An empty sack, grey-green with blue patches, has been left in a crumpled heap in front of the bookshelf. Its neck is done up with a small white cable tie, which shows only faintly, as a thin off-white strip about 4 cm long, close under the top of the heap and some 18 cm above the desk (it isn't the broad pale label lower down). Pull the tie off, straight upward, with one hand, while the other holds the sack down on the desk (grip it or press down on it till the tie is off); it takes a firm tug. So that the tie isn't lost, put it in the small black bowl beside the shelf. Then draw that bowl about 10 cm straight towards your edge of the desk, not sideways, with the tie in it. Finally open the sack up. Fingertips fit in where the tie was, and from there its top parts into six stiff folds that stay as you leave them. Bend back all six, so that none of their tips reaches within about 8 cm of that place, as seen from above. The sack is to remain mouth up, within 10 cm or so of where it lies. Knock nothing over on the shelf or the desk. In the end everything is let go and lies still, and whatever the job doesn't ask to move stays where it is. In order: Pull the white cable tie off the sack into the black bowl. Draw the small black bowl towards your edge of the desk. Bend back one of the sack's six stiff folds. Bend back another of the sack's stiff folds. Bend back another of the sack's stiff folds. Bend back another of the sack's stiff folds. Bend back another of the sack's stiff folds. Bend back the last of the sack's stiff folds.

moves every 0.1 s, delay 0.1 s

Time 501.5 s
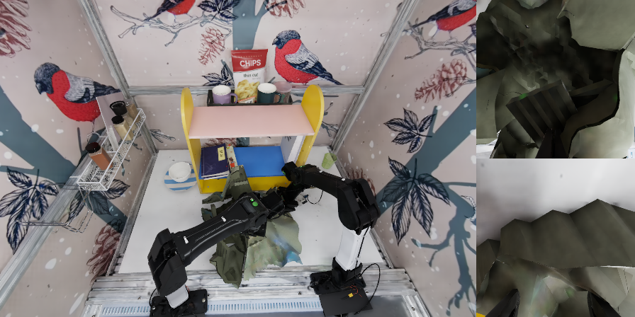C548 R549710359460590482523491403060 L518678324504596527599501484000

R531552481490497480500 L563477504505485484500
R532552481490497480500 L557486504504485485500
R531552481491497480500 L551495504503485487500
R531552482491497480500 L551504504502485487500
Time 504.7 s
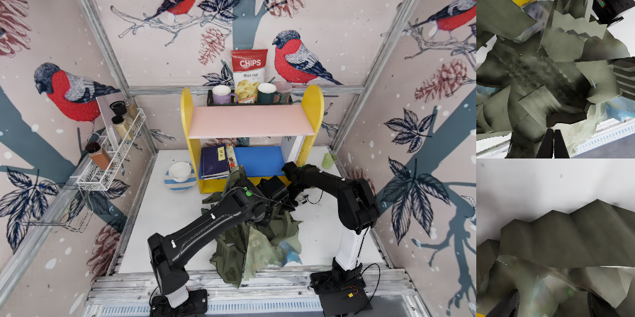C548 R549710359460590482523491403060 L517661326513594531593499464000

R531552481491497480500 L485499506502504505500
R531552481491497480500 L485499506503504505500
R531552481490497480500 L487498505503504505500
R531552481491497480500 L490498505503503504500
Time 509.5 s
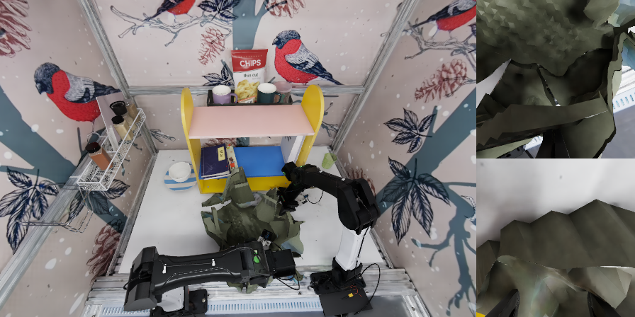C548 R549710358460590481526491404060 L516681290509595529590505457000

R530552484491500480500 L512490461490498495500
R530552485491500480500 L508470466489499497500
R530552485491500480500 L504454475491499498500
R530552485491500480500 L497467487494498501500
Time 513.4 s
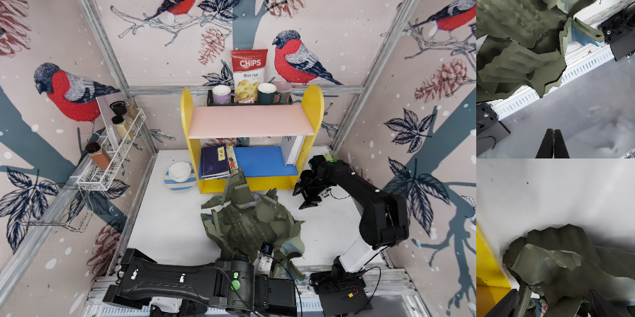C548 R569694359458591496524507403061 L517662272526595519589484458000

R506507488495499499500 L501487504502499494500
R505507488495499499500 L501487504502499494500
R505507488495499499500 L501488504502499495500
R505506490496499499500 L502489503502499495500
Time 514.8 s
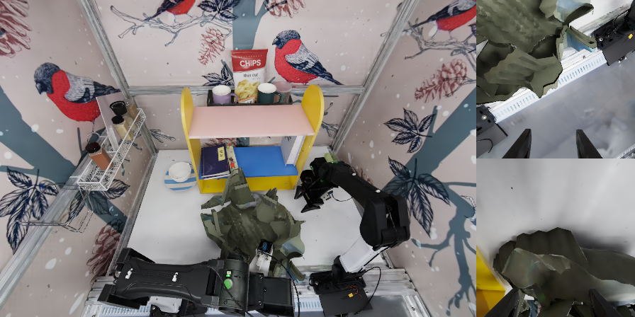C548 R571696356459591492526503403061 L517658273531593521589480459044

L501500500500500500506
hold
hold
hold
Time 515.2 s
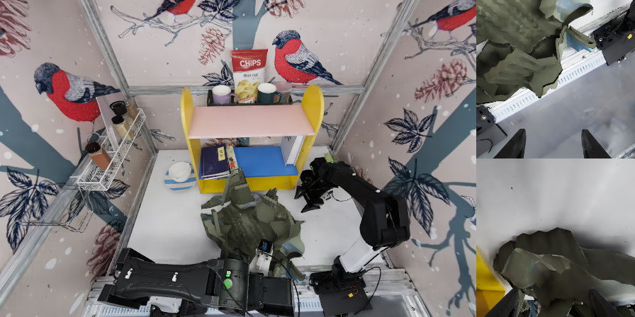C548 R571696356459591492526503403061 L517658273531593521589480459049

hold
hold
hold
hold
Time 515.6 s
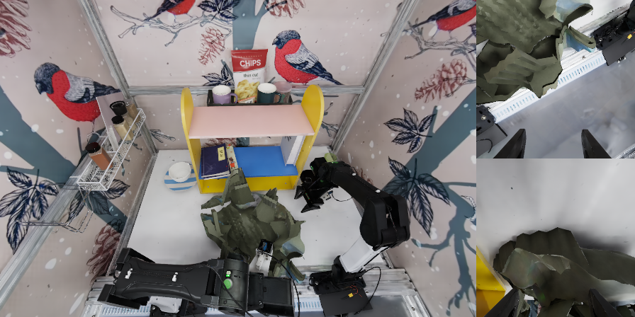C548 R571696356459591492526503403061 L517658273531593521589480459049

hold
hold
hold
hold
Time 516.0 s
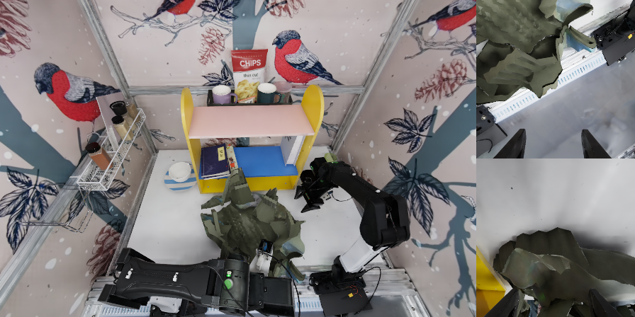C548 R571696356459591492526503403061 L518658273531593521589480459049

hold
hold
hold
hold
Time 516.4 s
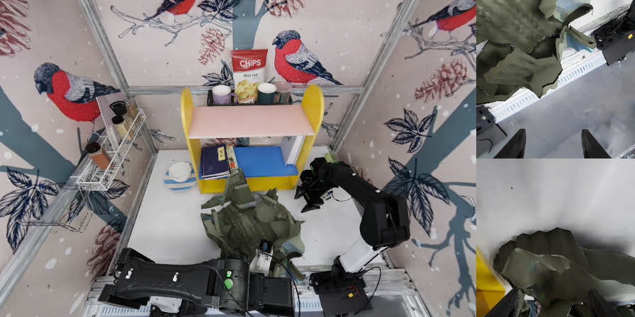C548 R571696356459591492526503403061 L518658273531593521589480459049

done
